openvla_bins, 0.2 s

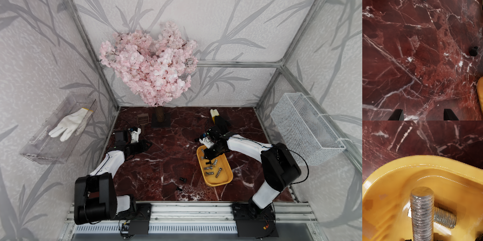R 156 217 887, -30 54 79, 82 -28 51, 22. L -193 144 863, 53 -2 85, 80 -32 -50, 33. Camera 880, 1 -63 -77

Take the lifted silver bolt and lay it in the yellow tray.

128 128 128 128 128 128 0 123 127 129 128 128 129 95
